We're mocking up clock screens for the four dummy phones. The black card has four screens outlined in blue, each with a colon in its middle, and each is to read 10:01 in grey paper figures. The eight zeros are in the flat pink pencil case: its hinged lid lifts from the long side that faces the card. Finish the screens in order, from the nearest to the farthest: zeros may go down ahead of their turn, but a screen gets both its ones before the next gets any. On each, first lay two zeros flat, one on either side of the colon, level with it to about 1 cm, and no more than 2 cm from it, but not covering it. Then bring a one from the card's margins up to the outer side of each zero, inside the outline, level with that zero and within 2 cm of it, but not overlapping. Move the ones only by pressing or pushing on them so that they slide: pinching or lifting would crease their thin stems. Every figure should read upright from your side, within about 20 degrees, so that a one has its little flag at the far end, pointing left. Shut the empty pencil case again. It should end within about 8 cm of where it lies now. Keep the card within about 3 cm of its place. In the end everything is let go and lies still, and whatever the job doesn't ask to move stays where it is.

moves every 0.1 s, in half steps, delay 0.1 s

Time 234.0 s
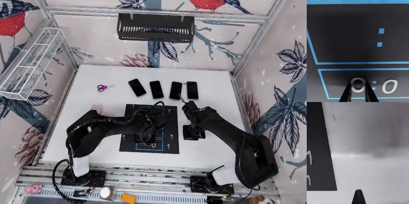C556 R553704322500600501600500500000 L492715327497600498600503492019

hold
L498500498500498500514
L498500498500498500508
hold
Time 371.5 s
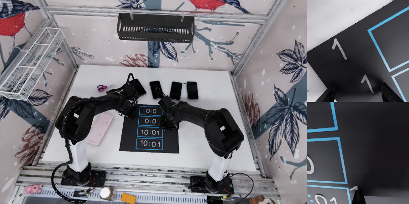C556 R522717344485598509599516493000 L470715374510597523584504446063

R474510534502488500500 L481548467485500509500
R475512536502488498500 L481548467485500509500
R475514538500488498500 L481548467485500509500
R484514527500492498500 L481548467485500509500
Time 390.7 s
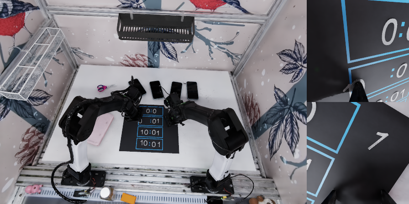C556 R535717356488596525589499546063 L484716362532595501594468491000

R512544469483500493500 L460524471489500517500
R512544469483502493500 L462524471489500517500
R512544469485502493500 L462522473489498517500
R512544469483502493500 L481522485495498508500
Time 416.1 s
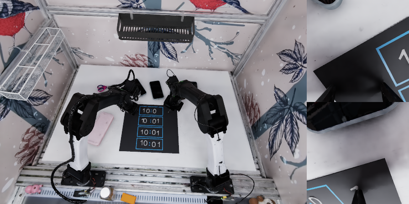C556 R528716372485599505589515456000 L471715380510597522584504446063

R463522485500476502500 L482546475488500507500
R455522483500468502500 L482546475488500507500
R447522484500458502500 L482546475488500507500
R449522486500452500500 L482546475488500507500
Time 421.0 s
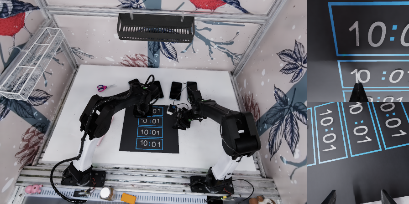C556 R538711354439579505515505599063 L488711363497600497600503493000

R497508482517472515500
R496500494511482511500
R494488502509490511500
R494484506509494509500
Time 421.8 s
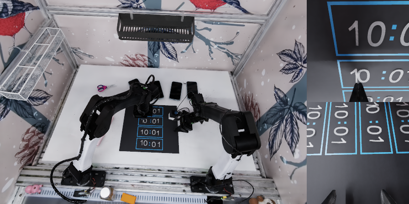C556 R538714353434575502503499600063 L488711363497600497600503493000

R498490502
R500492502
R500494502
R500494502
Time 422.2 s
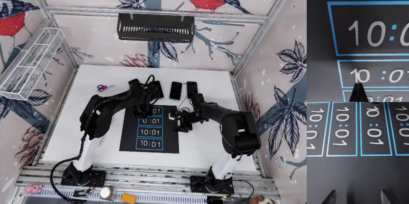C556 R537713352433574502502499600063 L488711363497600497600503493000

R500494502
R500494502
R500496502
hold
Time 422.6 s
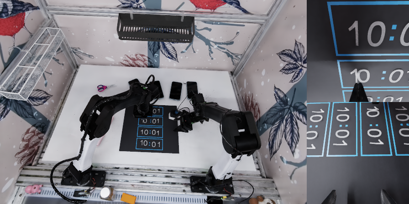C556 R537713352433574502502499600063 L488711363497600497600503493000

hold
hold
hold
hold
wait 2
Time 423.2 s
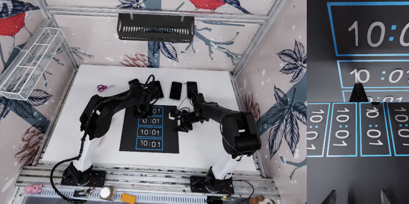C556 R537712353433574502502498600063 L489711363497600497600503493000

R504516502 L504504500
R508530503 L506510500
R508538501 L508516497
R508546499 L508522497
R507552491 L508528495
R511552487 L506534494
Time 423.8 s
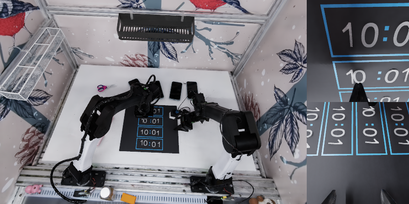C556 R538714354433574505503496600063 L491711363499600499600501492000

R517548485496500494500 L500534494
R521548482495500490500 L495534492496498504500
R521554482495498486500 L491534491494498506500
R523560484495498484500 L489532491494498506500
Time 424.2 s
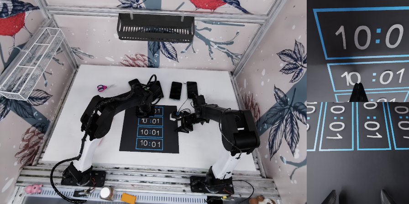C556 R540717354434575505503496600063 L492711364500600501600500491000

R519554485495500486500 L487532489492498507500
R515546485493500490500 L487532489492498507500
R513540485493500490500 L487530489492498507500
R513540485493500490500 L491520493494498504500
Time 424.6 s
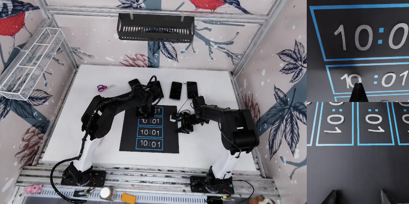C556 R541719354436576505503496600063 L491714363498600498600502491000

R513540485493500490500 L496508498
R513540485493500490500
R513540485493500490500
R513540483493500490500
R513540483493500490500 L500508500
R513540483493500490500 L500518500
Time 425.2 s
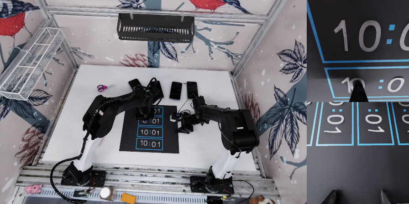C556 R541719354435576505503496600063 L491715362497600497600503492000

R513540483493500490500 L500518500
R513540483493500488500 L500514500
R513540483493500488500 L504514498
R513540483493498488500 L510514495
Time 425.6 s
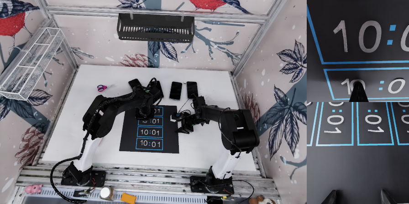C556 R541719354435576505503496600063 L491716362497600498600502492000

R513538483493500488500 L514514495
R513538483493500488500 L516514497
R513538483493498488500 L522516496
R513538483491500489500 L526516496500500500500
R513538483493500488500 L522516496
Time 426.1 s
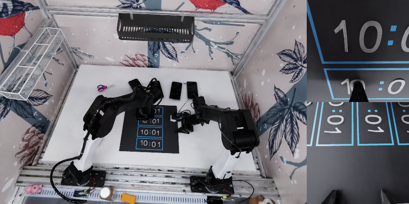C556 R541719354435576505503496600063 L491716362496600498600504493000

R513538485493498488500 L520516495
R513538485493500488500 L516516495
R513538485493500488500 L516516495
R513538485493498490500 L516516495
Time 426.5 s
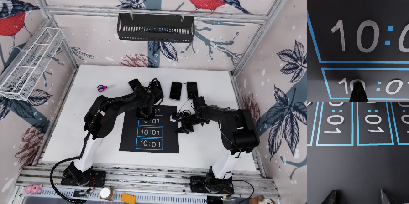C556 R541719354435576505503496600063 L492716362496600498600504494000

R513538485493500488500 L516516495
R511538485493498488500 L514516495
R513538485493498488500 L514516495
R513538485493500488500 L514514495
R513538485493500488500 L516514495
R513538485493498488500 L520514495
R513538485493500488500 L522516494
R513538485493500488500 L522516496
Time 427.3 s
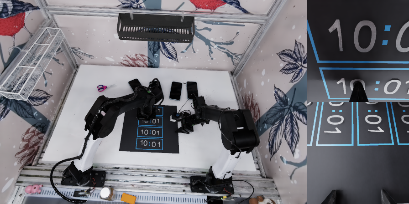C556 R541719354435576505503496600063 L493716362495600498600504494000

R513538485493498488500 L520516495
R513538485493498488500 L516516495
R513538485493498490500 L514516495
R511538485493498488500 L514516495
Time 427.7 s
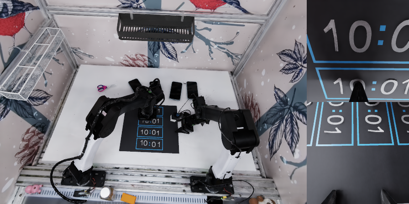C556 R541719354435576505503496600063 L494716362495600498600505494000

R511538485493498488500 L514516495
R513538485493498488500 L514516495
R513538485493500488500 L514516495
R513538485493500488500 L514516495
R513538485493498488500 L508460499
R513538485493500488500 L502406506
R513538485493500488500 L502408506
R513538485493498488500 L494430502
R513538485493500488500 L483464489
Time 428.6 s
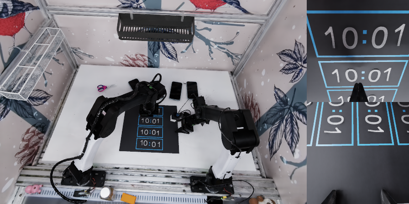C556 R541719354435576505503496600063 L497708364498600499600502494000

R511538485493498490500 L483472489
R511538485493498488500 L490472495
R513538485493498488500 L494472498
R513538485493500488500 L496472500
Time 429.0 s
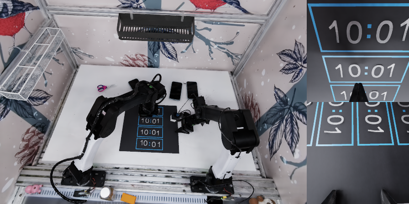C556 R541719354435576505503496600063 L495708362496600496600504493000

R513538485493500488500 L498474502
R513538485493498488500 L500478504
R513538485493500488500 L502486506
R513538485493500488500 L500498504
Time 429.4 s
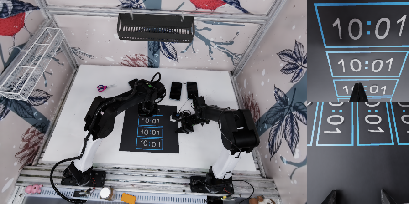C556 R541719354435576505503496600063 L495704362497600497600503492000

R513538485493498488500 L500504504
R513538485493498488500 L500504504
R513538485493498488500 L500504504
R511538485493498488500 L500504504
R511538485493498488500 L500504502
R513538485493498488500 L500506500
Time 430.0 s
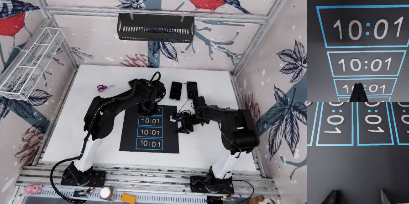C556 R541719354435576505503496600063 L495704362497600498600502492000

R513538485493500488500 L500506500
R513538485493500488500 L500506500
R513538485493500488500 L500506500
R513538485493500488500 L500506500
R513538485493500488500 L500506500
R513538485493500488500 L500506500
R513538485493500488500 L500504500
R513538485493500488500 L500506500
R513538485493500488500 L500504500
R513538485493500488500 L500504500
R505506492496500494500 L469498490500500502540
R500476500500500500500 L439490483500500502540
R500450502 L395476470500500502540
R500422502 L377446471506502496540
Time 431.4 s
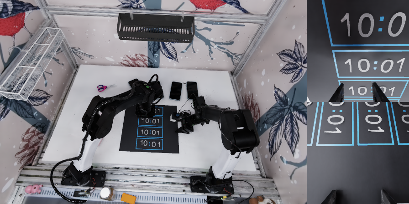C556 R541718353435576505503496600063 L486707359493600493600506493047

R504428500498510496530 L372430474509504491540
R511452491492518495530 L374434471509506491527
R519480481481532489516 L373448467508508495511
R524492478475540486500 L371460462504510498500
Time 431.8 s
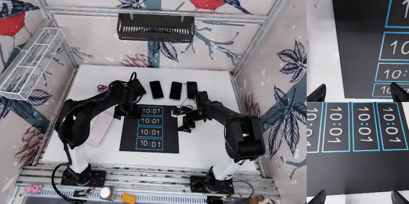C556 R542707355437577510509494599092 L463698354496600496600503495093

R528492476475546484500 L369462460504510498500
R530490478475550484500 L366460458502510500500
R532490478475552484500 L384462457502512500500
R533492480475554484500 L405468457500514500500
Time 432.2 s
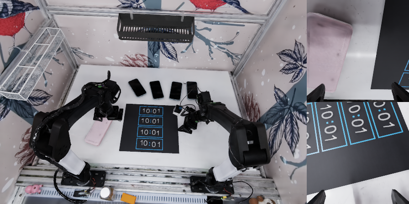C556 R547705351445582516530502595093 L442692350498600499600502497093

R532494478473554484500 L443482466498514502500
R532494478473554484500 L474492474496512502500
R530494478475552484500 L495498480496510500500
R530490478475552482500 L497498484498506500500
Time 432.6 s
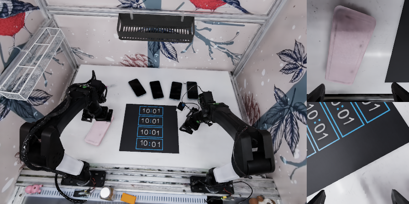C556 R552702347456588518554509584093 L435690348497600499600503493093

R529488480477552482500 L499498484
R531482484479552482500 L499498484
R531478488481554481500 L499496486
R531476492483554481500 L500494494
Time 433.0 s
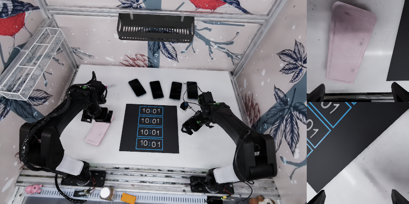C556 R556701342468593516573514567093 L434690346497600497600503492093

R531476490483554481500 L500496498
R531476488483552481500
R533476485483552481500
R533476485483552481500
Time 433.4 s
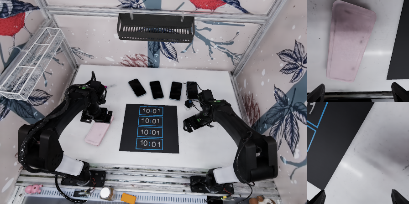C556 R559698340478597514586512549093 L434690346497600498600503491093

R533476485483552481500
R531478484483552481500
R531480484481552481500
R531484482478552480500
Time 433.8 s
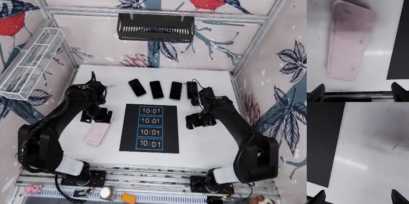C556 R562693337488599511596509526093 L434690346497600498600503491093

R529490484481546481500
R527494484481540483500
R519498487487528487500
R514498493491518491500
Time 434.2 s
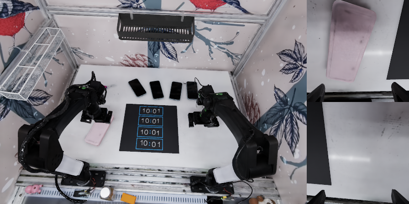C556 R564690334496600503600504503093 L434690346497600498600503491093

R510500497495510492500
R508500499498506494500
R506500504498504494500
R506500504498504494500
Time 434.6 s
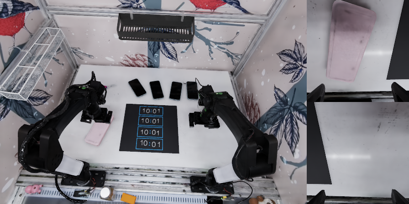C556 R564690333498600502600502499093 L434690346497600498600503491093

R504500504
hold
hold
hold
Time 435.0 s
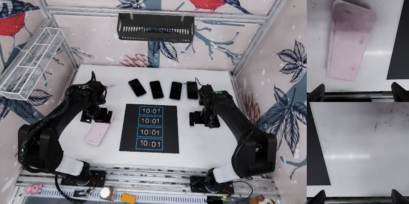C556 R565690333500600501600500498093 L434690346497600498600503491093

hold
hold
hold
hold
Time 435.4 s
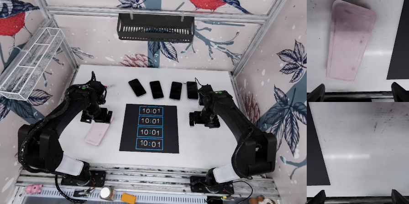C556 R565690333500600501600500498093 L434690346497600498600503491093

hold
hold
hold
hold
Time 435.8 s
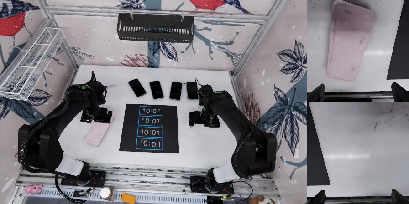C556 R565690333500600501600500498093 L434690346497600498600503491093

hold
hold
hold
hold
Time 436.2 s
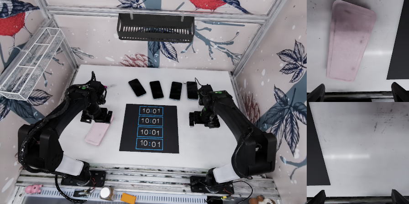C556 R565690333500600501600500498093 L434690346497600498600503491093

done
